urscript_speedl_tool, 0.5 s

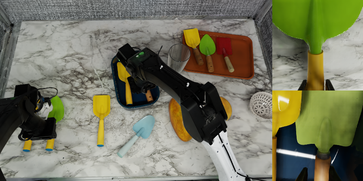R 33 843 388, 10 99 13, 93 -14 33, 28. L -309 838 193, 12 99 -9, 99 -12 5, 23. Camera 881, 0 91 41, 100 0 0

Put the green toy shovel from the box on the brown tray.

speedl(in_tool([0.000, -0.001, 0.002, 0.00, 0.00, 0.00]), a=5) # right
rq_move(177) # right
speedl(in_tool([0.000, -0.001, 0.000, 0.00, 0.00, 0.00]), a=5) # left
rq_move(255) # left
